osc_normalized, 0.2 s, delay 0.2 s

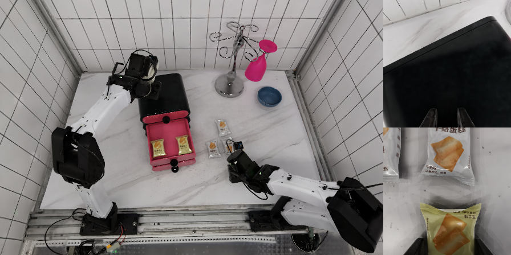R 202 -178 14, 50 9 -86, 17 -99 0, 50. L 469 149 201, 60 -19 -78, -31 -95 0, 22. Camera -109 22 884, 50 -2 -86, -3 -100 1

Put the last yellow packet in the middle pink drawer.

[0.011, 0.010, 0.009, 0.013, -0.010, 0.006, 0.02, 0.000, -0.003, 0.000, -0.011, 0.000, -0.010, 0.53]
